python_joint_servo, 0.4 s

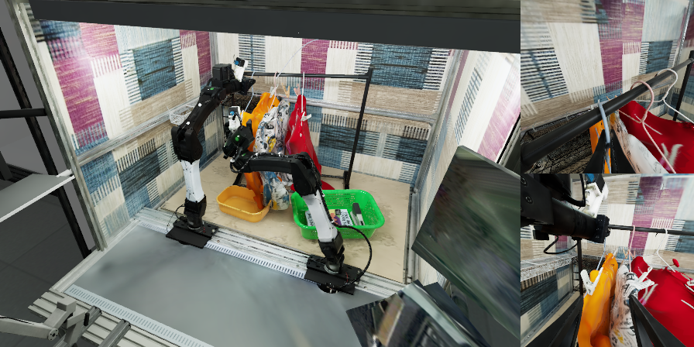R joints 83 116 104 50 67 -40, 229 170 441, 96 18 21, 17 -98 8, 57. L joints -3 89 115 -26 20 7, 441 219 545, 92 -40 -1, -40 -91 -12, 3. Camera -884 -374 969, 78 33 -53, 39 -92 0
right.servo_j([1.444, 2.032, 1.811, 0.865, 1.175, -0.690])
right.gripper.move(0.057)
left.servo_j([-0.055, 1.548, 2.010, -0.455, 0.356, 0.122])
left.gripper.move(0.003)

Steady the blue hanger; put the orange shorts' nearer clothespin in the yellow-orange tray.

right.servo_j([1.454, 2.178, 1.942, 1.027, 1.177, -0.795])
right.gripper.move(0.058)
left.servo_j([-0.055, 1.546, 2.010, -0.458, 0.355, 0.122])
left.gripper.move(0.000)
